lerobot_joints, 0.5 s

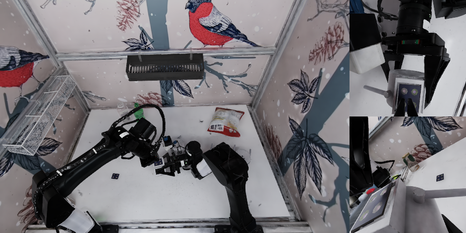R joints 32 121 44 74 -74 33, 254 35 124, -26 96 0, 78 21 -59, 78. L joints -39 93 86 -61 14 28, 258 39 197, 12 -39 -91, -94 -34 2, 5. Camera -97 -62 895, 65 2 -76, 0 -100 -3
{"right_j1.pos": 31.6, "right_j2.pos": 121.1, "right_j3.pos": 44.5, "right_j4.pos": 74.5, "right_j5.pos": -74.2, "right_j6.pos": 33.4, "right_grip.pos": 81, "left_j1.pos": -39.4, "left_j2.pos": 92.7, "left_j3.pos": 85.6, "left_j4.pos": -61.4, "left_j5.pos": 13.6, "left_j6.pos": 27.6, "left_grip.pos": 5}

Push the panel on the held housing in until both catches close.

{"right_j1.pos": 31.5, "right_j2.pos": 120.6, "right_j3.pos": 44.7, "right_j4.pos": 74.1, "right_j5.pos": -74.1, "right_j6.pos": 32.6, "right_grip.pos": 69, "left_j1.pos": -39.5, "left_j2.pos": 93.0, "left_j3.pos": 80.7, "left_j4.pos": -58.0, "left_j5.pos": 13.2, "left_j6.pos": 27.6, "left_grip.pos": 5}
